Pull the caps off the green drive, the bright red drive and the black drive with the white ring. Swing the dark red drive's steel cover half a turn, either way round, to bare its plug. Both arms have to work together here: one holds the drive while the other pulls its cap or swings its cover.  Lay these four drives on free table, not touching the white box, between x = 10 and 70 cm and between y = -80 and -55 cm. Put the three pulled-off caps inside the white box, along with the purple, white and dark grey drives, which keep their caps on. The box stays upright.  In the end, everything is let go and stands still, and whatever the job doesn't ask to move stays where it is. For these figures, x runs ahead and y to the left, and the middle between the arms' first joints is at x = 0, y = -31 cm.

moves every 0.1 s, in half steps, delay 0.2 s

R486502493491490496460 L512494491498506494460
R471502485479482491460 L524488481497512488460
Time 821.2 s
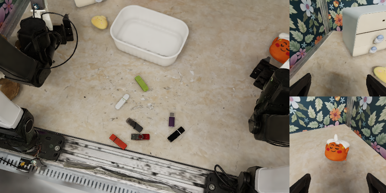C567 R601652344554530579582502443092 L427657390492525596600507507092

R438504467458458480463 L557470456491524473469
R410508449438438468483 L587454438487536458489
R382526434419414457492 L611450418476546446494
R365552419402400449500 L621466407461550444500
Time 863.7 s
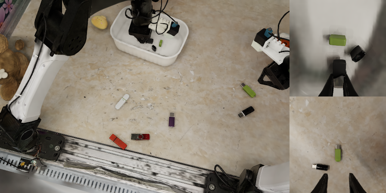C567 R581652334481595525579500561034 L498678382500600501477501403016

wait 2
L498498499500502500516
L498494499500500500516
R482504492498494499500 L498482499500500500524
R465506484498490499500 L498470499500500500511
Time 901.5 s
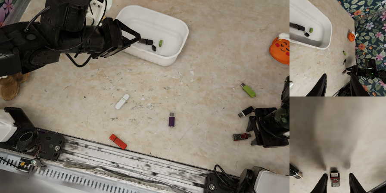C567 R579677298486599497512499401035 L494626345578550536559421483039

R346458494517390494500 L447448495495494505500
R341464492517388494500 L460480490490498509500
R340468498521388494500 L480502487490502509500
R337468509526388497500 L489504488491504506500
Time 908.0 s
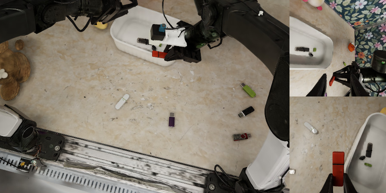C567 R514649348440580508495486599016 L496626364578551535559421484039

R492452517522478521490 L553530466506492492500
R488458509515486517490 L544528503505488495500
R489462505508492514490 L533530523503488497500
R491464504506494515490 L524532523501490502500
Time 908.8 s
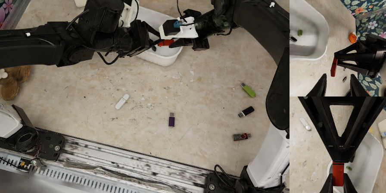C567 R516644353431572510480468592016 L511638351580551533558421482039

R497490497 L505500503
R499496496 L504502501
L504502501
L502504501
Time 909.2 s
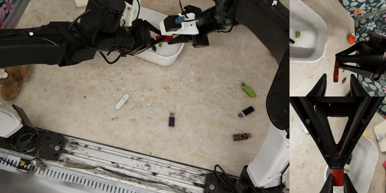C567 R515641354428569510481466592016 L512638352580549534557420482039

L502504501
hold
hold
hold
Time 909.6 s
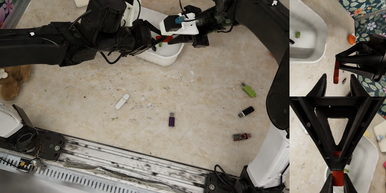C567 R515641354428569510481466592016 L512638352580549534557420482039

hold
hold
L499502502500500500486
L495504505500500500486
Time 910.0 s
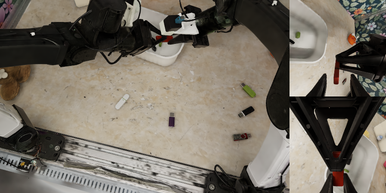C567 R515641354428569510481466592016 L513638352580550534557420482039

L495504505500500500467
L497504503500500500474
L498502501500502500491
L498502499500502500495
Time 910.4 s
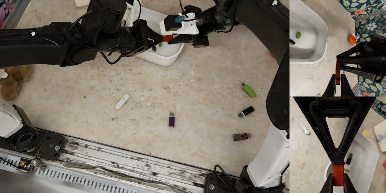C567 R516640354428569511481466592016 L513638352580550535558420482008

L498502501500502500495
L498502499500502500495
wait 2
L493500498
L488496495
L474488488
L461482483
L453476479
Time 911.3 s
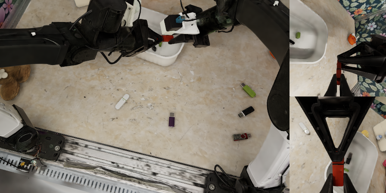C567 R516640354428569511481466592016 L513638352580549534557420482006

R505506503 L451476480
R514510507501504496490 L463484485
R505508503 L476496488
L483516490496500507495
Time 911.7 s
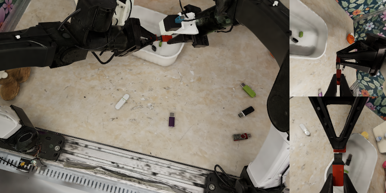C567 R515640353427568510481465592016 L508635350580549534557420481006

R492496502 L483526492494500508495
R492494502 L483524492494500508495
R494494502 L485522491496500507495
R496496501 L486518493496500507495
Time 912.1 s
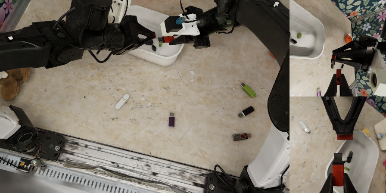C567 R516641354429570511482466592016 L507632350581547535555419480006

R496496501 L490508494
R496496501 L496498499
R496496499 L498496501
R496496501
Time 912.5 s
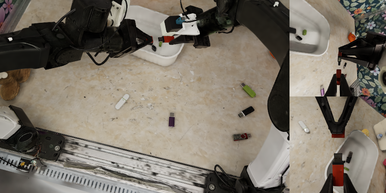C567 R516641354429569512482466592016 L505635349580550534558420482006

hold
hold
hold
hold
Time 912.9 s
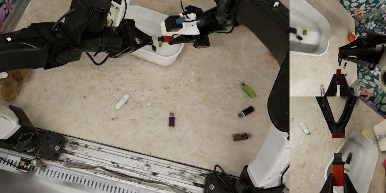C567 R516641354428568511482466592016 L505635349580550534558421482006

R515506494497508497490 L506504509491494504495
R531512486492514494490 L510510516482490511495
R571528461484536488490 L524522537458474529495
R609538441478554481490 L537534556439462543495
R639540429475570474490 L538554569425446561495
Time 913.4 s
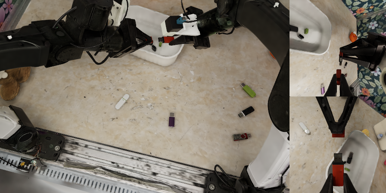C567 R517642353428569511484468593016 L506635350577554532561422486006

R650538434476576471490 L524576562418436573495
R654548433472580472490 L506606548418434583495
R655560429468582471490 L488624534424434588495
R656564423466584474490 L472658513433444585495
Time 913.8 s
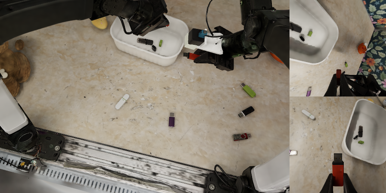C567 R537647342441577523514482597016 L518636365556578527575438523006

R655562421466582474490 L460680498443452583495
R654562417465582476490 L449678478454466570495
R654562415465580476490 L452660473465478557495
R650568408462580479490 L456614472478486541495
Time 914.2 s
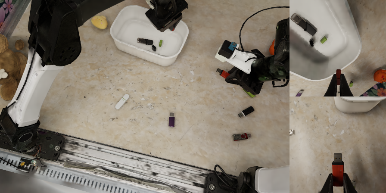C567 R560656333460587530552494585016 L523657373523597511580475554006

R646570402462578479490 L472572480488492526495
R628566411464568482490 L480540487494494518495
R612568421467560484490 L485526489497494513495
R572568444474540488490 L485526489497496513495
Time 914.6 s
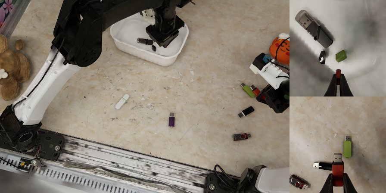C567 R584665322480594528583501556016 L519673371507600500579494561006

R543564460483524490490 L485526489495496514495
R520552474490512492490 L484526488495496514495
R512540482492506492490 L484526488495496514495
R509528485494504493490 L484524488497496513495
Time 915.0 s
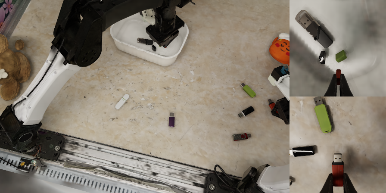C567 R596673316488597522593503538016 L519673371507600501579494561006

R506520484492502494490 L489518490497498511495
R504516483493502496490 L494508493498500507495
R501516479491502496490 L498502494
R501516479491502496490
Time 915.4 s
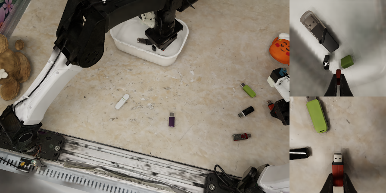C567 R597676317490597523593501536016 L518676370502600499578499562006

R501516479491502496490
R499512482491502498490
R499508488 L502496501
R500504494 L502496501
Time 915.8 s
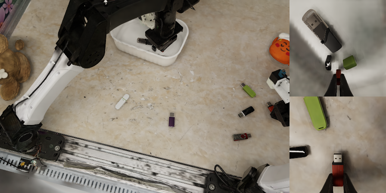C567 R597677315491597521593501536016 L517676370500600499578501562006

R499502496 L502496501
hold
hold
hold
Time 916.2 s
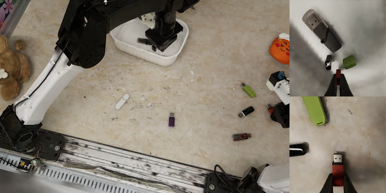C567 R597678314492598519594501535016 L517676370500600499578501562006

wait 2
R498496499501500502514 L500496500502500499519
R498494499501500502514 L500494500502500499519
R498482501502500499517 L500480500501500498525
R499470502502500499506 L500466500503500495511
